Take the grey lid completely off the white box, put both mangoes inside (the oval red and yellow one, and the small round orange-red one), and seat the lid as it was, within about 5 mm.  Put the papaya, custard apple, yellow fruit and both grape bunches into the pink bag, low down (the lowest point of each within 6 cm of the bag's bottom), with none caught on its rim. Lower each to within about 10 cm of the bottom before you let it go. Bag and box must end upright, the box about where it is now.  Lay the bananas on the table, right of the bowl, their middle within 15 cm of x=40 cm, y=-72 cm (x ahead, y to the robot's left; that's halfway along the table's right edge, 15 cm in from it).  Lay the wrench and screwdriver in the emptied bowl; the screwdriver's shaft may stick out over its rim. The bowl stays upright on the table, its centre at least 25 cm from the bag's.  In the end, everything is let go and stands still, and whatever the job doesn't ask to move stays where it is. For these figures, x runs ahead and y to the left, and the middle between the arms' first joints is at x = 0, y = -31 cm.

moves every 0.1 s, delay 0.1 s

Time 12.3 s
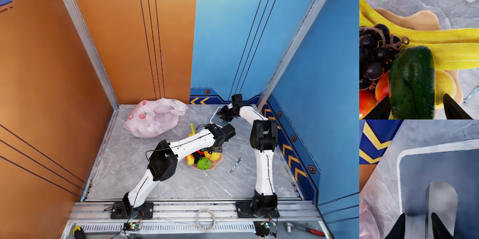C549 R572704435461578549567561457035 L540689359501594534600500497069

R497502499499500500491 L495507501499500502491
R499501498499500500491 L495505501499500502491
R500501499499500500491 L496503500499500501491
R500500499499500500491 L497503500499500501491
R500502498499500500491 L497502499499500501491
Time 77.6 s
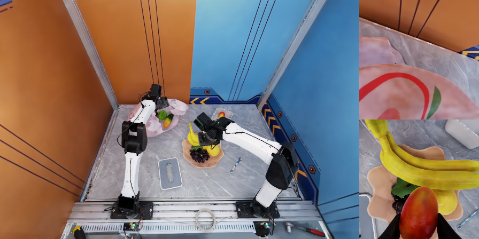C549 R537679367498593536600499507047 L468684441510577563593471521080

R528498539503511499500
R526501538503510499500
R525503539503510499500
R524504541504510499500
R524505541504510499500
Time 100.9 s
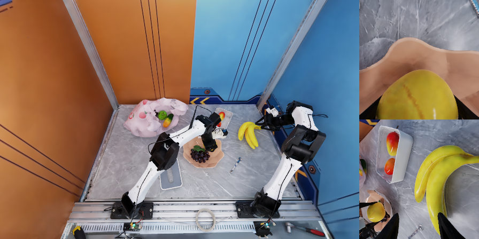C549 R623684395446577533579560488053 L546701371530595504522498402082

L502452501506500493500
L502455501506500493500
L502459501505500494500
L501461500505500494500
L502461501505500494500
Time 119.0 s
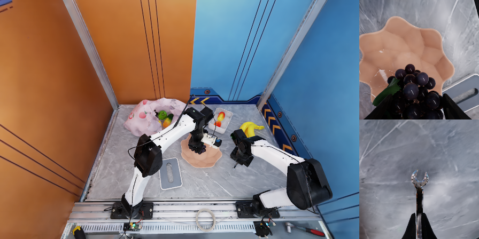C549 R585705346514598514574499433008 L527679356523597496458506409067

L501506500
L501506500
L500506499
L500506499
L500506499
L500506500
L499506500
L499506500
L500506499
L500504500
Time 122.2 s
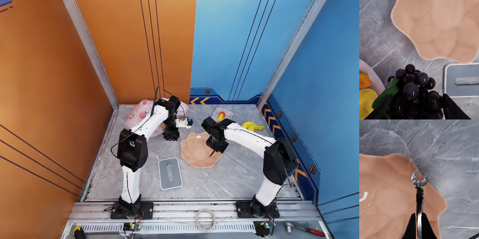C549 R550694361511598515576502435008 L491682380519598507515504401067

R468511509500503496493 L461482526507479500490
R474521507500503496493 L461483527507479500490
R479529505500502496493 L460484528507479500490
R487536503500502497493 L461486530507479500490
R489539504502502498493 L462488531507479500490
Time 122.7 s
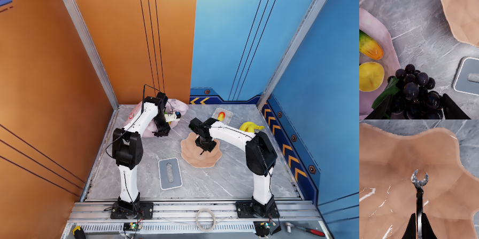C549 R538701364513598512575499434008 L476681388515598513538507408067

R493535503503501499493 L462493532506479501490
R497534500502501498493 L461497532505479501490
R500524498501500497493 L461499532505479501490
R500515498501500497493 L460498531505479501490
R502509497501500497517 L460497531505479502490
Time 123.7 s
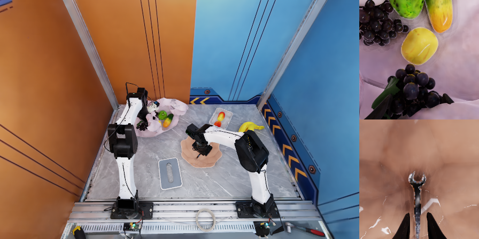C549 R535713366513598514574500433023 L449687407505598521575511435066

R503502498 L472514523505487502490
L476516522505490502490
L481516519505492501490
L484516516504494501490
L486515512503495501490
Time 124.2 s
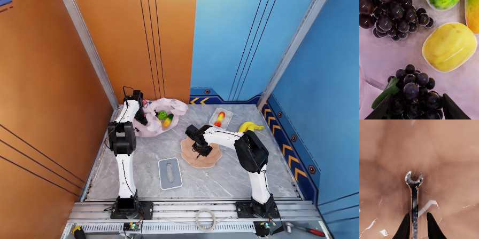C549 R536713365515598514574499433023 L439696413501598522583512445066

L489510509503496502490
L490509507502497502490
L491507506502497501490
L490507506502497501490
L490509505502497501490
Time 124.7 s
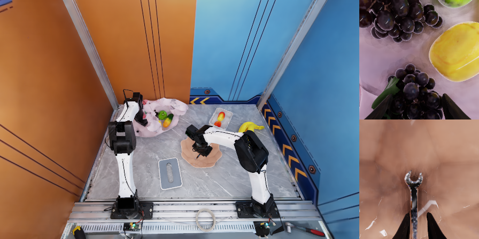C549 R536713365515598514574499433023 L438701415500597523584512447066

L490509505502498501490
L491510505
L491509505
L492507504
L492505503
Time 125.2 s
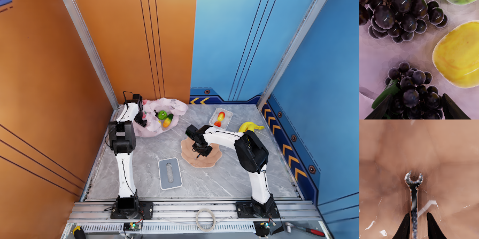C549 R536713365515598514574499433023 L437704416500597524584513447066

L493503503500498501517
L493502503500498501517
L493501503500498501512
L493498503
L495494504
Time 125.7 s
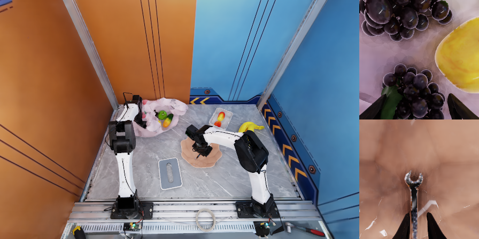C549 R536713365515598514574499433023 L436706415500597522584512448082

L498494503
L500496502
hold
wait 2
R501486499 L502488498501500500500
R503472499 L504477497
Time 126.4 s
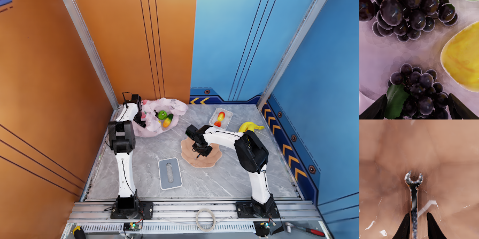C549 R536713365515598514574498433023 L435705416499597524585513449082

R503458498 L506467497503500500500
R500446498502499501500 L507458497504500500500
R492446493504495501500 L507453495504500500500
R487453485505491499500 L508447495505500500500
R478469478506487497507 L508443495506500500500
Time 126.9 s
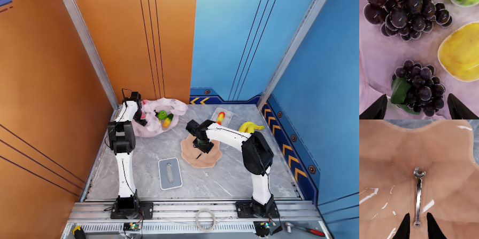C549 R536702365514598515575500433023 L435700416499597523585513449082

R472481475508484496507 L508443493506499500500
R469488478510484496508 L506456492504499500500
R469492481512484497505 L505469492
R469494483513484497507 L504480492
R468495484513484498500 L503484494
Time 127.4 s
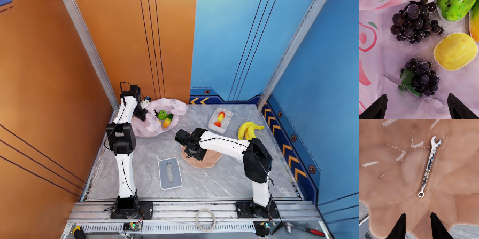C549 R523697354513596525587501450034 L437687416498596528585516449082

R466494485513484498506 L503484496
R466496486513484498500 L503484497503500499500
R466498485513485498506 L503484498504500499500
R465501486513484497505 L502487499503500499500
R464503485513484497507 L502494499
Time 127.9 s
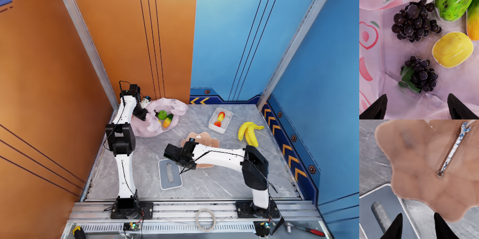C549 R509696343507591540596504474044 L437683415498596529585517450082

R462504486513484497500 L502504499
R460502486513484498506 L502508499
R458499487513484498500 L501508499
R460499488513485499506 L501507500
R464499490512487499505 L501506500
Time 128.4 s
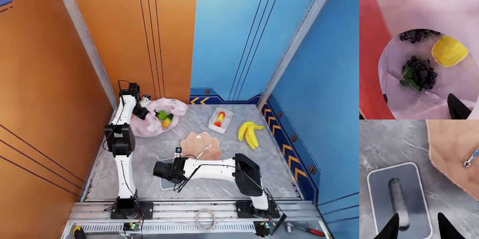C549 R496699333500586551600502496054 L437681415498595530585517450082

R470499493511489499500 L500506500
R479498499508493499500 L500506501
R482498501507494500500 L500505501
R483498500507495500500 L500504501
R482499499507495500500 L500504501
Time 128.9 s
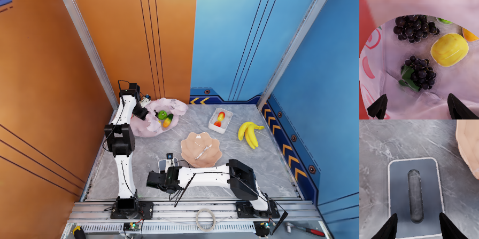C549 R488699329495582557600500509058 L437682414499596529585517450082

R482500498506495500500 L499504502
R483499498506495500500 L500504501
R484499499506496500500 L499503501
R484498499506496500500 L500503501
R485499499505496500500 L500502501
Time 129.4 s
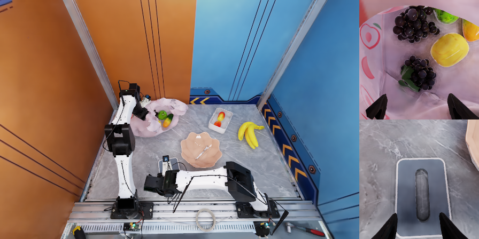C549 R484699327492580560599499515058 L437682414499596529585516450082

R488499501504497500500
R490499503504498501500
R491499503504499501500
R492499503504500501500
R493500503503500501500
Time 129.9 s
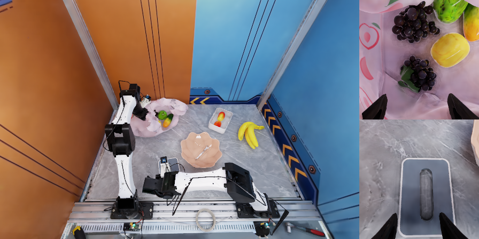C549 R482699326491579561598498518058 L437683415499596529585516450082

R493500503
R494500502
R495499502
R497498501
hold
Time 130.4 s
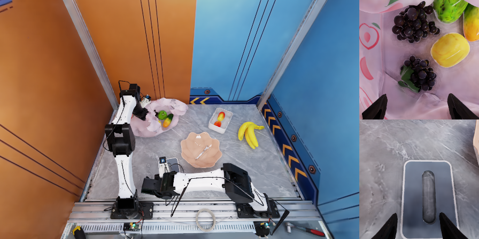C549 R481699327490577562598498518058 L437683415499596529585516450082

hold
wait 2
R496512502501500500500
R492524505
R490535507502501500500
R490539508503501500500
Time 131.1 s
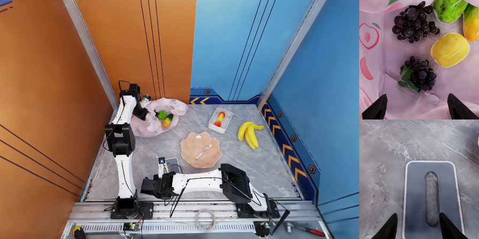C549 R479703327490577563598498518058 L437683415499596529585516450082

R492531507
R495522506
R498517505
R501517504
R504516503
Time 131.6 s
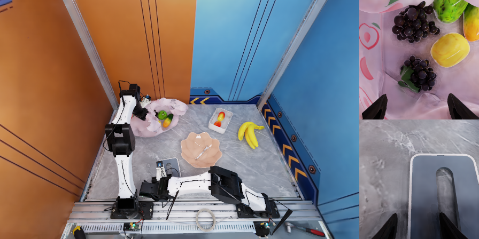C549 R475712329488575565598500518058 L437683415499596529585516450082

R507514502
R507510502
R508509502
R508509502499501497495
R509509502499501497495
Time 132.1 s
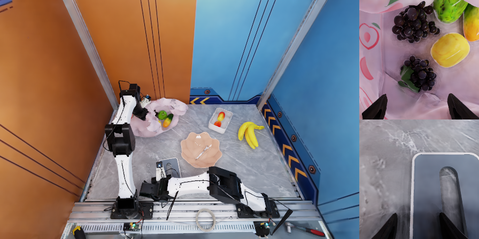C549 R474714329488574566598501518057 L437683415499596529585516450082

R508509501499501497490
R507509501499500497490
R506509499498500498490
R504509498497500499490
R503508497496500499490
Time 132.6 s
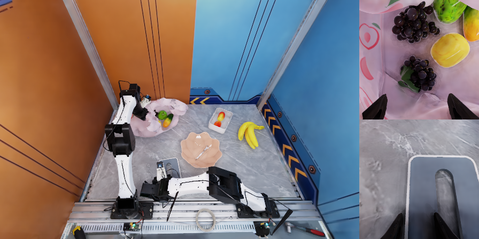C549 R476714330490572569598498517041 L437683415499596529585516450082

R502508497495500500490
R503508496495500499490
R503508497495500499490
R504508497496500498490
R505508497496500497490
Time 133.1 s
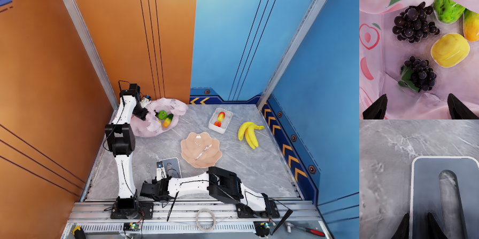C549 R475714330488572569598500517024 L437683415499596529585516450082

R506508497496500497490
R507508497496500496491
R507508497497500496493
R507508497497500496494
R507508497497500496495
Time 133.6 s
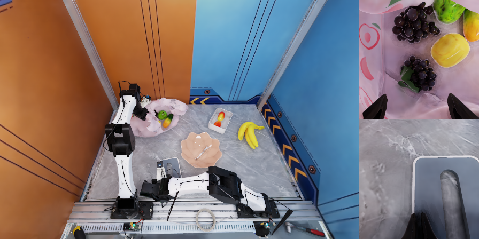C549 R474714330487572568599502517006 L437683415499596529585516450082

R508508497497499495500
R509508497498499494500
R509507497498499494500
R509507497498499494500
R508500498498499494500
R507493498498499494500
R507483498498499494500
R506472498498499495500
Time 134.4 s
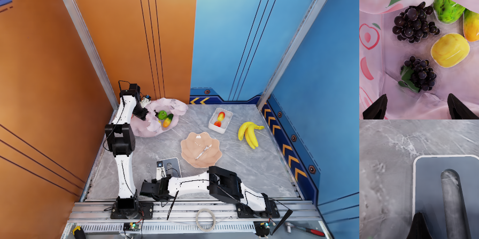C549 R474714330487573567599502517000 L437683415499596529585516450082

R504461498500499497500
R501449500
R497438502503500503500
R492426504505500506500
R489430505506500509500
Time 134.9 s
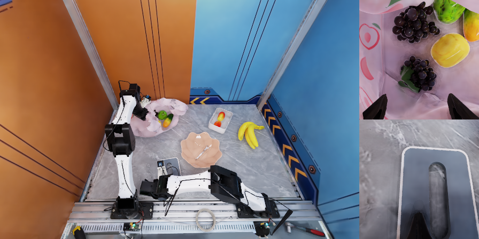C549 R479713328496579561598491518000 L437683415499596529585516450082

R489440506507500510500
R491453506507500509500
R490460506507500508500
R488461506507500509500
R488461507507500509500
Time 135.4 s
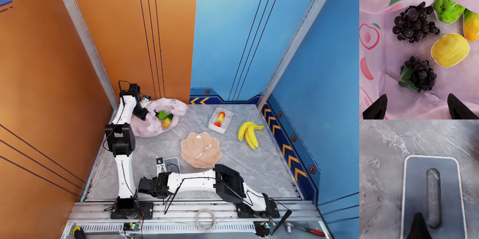C549 R479705328496579561598491518000 L437683415499596529585516450082

R488462507507500509500
R491469506507501507500
R495482504505500504500
R499496502
R501505499
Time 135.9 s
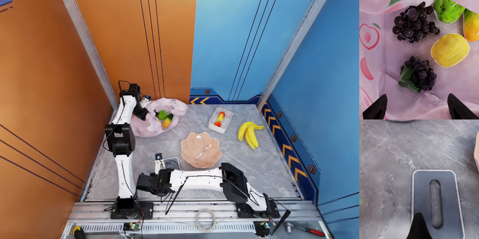C549 R476694330489575565599499517000 L437683415499596529585516450082

R500506499
R500507498
R500507499
R501507499
R501506499
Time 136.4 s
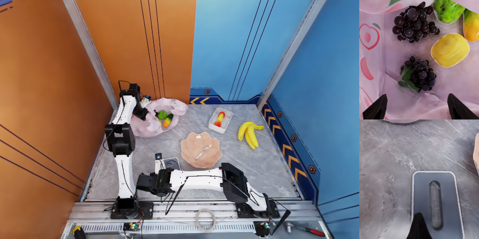C549 R476694330489575566599499517000 L437683415499596529585516450082

R501506499
R500504499
R500504500
R500504500500500499540
R500504500500500499540
R500504499500500499540
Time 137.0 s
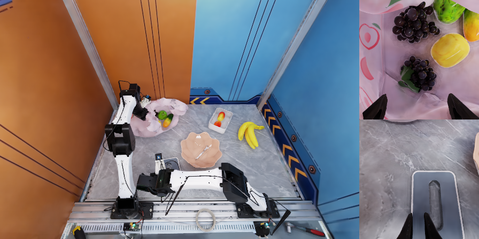C549 R476694330489575566598499517016 L437683415499596529585516450082

R500503500500500499523
R500503500500501499515
R501503500
hold
hold
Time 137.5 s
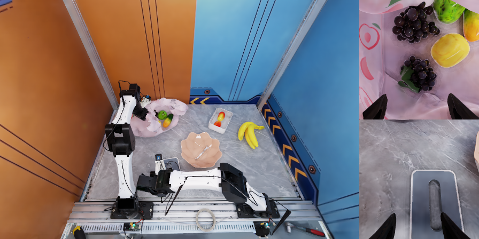C549 R476696330490575566598498517061 L437683415499596529585516450082

R500497500
R500511500
R500526500
R501541500
R502550500
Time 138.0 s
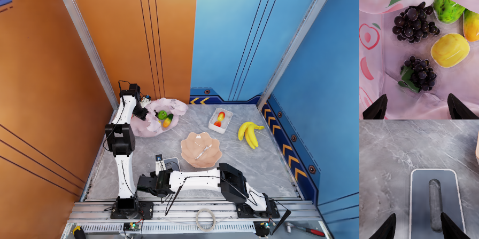C549 R477699330491575566599497517061 L437683415499596529585516450082

R499544501
R496532501500500503500
R494522502500500505500
R495519502500500504500
R497515501
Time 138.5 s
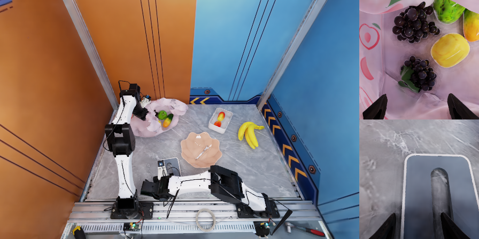C549 R478713330492575566599496517061 L437683415499596529585516450082

R499512500
R501507500
R501505499
R501504499500500500495
R501503499500499500495
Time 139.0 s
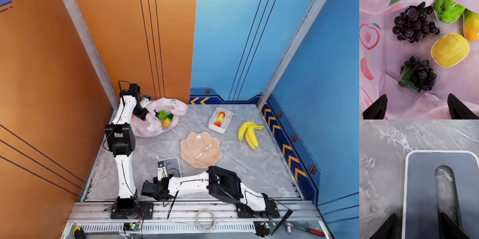C549 R477716330490575566599498517061 L437683415499596529585516450082

R502502500499500499490
R502502500499500499490
R503502498499500498490
R503502498499499498490
R502502498499499498490
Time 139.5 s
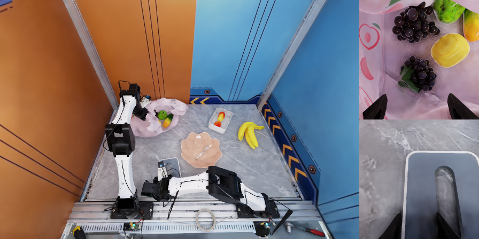C549 R477716330489574566599499516045 L437683415499596529585516450082

R502502499499500499490
R501502499499500499495
R501502499499500499495
R500494499499500499495
R499487499499500499505
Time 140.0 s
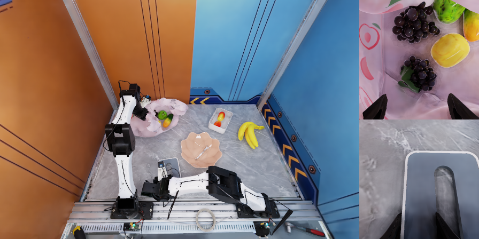C549 R477716330490574566599499516044 L437683415499596529585516450082

R499477499
R497467500
R496456501
R493446502501500505500
R492438502502500507500
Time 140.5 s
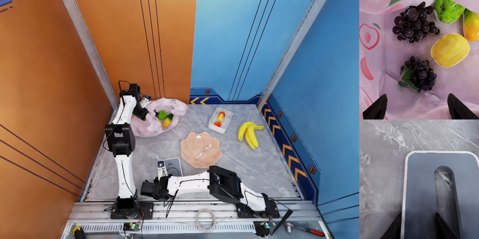C549 R479714329495577564598492517044 L437683415499596529585516450082

R491430503503500508500
R491439504503500509500
R492453504503500508500
R494466504503500507500
R493471504503500507500
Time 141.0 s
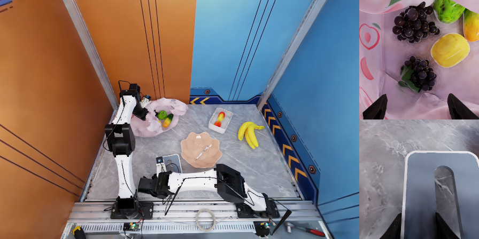C549 R478703329494577564598493517044 L437683415499596529585516450082

R491471504503500508500
R490471504503501508500
R491473504503501508500
R492477504503501507500
R497486503503501504500
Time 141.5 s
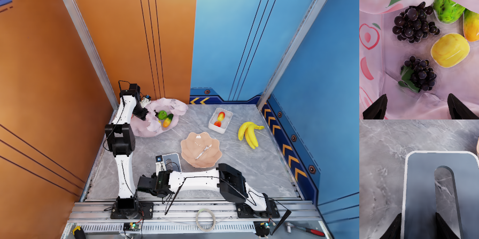C549 R478699329493577564598495518044 L437683415499596529585516450082

R498495503502501502500
R499501503
R499503502
R499503502
R500503501
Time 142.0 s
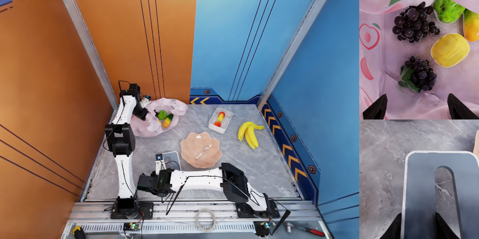C549 R477695329490575565598498517044 L437683415499596529585516450082

R500504501
R500504501
R500504500
R501504500
R501504500
R501504500
R510501512500502499500 L494500487500493500500
R519499523500504500500 L488501473501487499500
R528497533500506500500 L484500461501482499500
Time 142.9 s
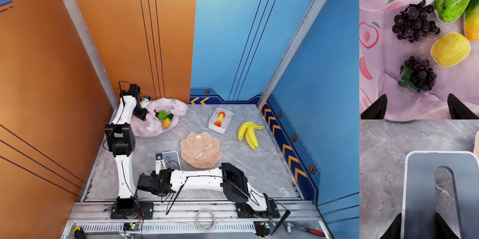C549 R477695331490575566599499516044 L437685413498596527586515451082

R533491536500507500500 L480490461505479499500
R529482535500506503500 L477484467509476499500
R526480531500505504500 L476487467509475499500
R527483530499504503500 L478492466507475499500
R527487530499504502500 L479496465506476499500
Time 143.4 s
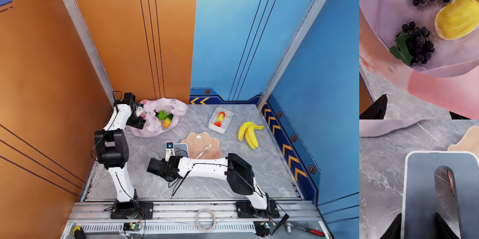C549 R489694346498574567600499504044 L431685395493597525595514473082

R528490530498504502500 L479497464505476499500
R527491529498503502500 L479497462505476499500
R527491528497503503500 L479496461505476499500
R526490528497503503500 L480497460505476499500
R525491528497503503500 L480498459504475499500
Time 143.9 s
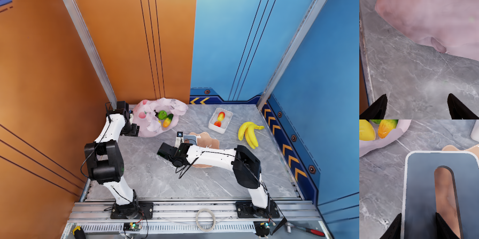C549 R502692361505574567600499493044 L424685379488596525599513501082

R525491528497502503500 L480500459504475499500
R526493527497502503500 L481501458503475499500
R526493527497502503500 L481501457503476499500
R524493527498502504500 L482501457503476499500
R523493527498502504500 L483502455502476499500
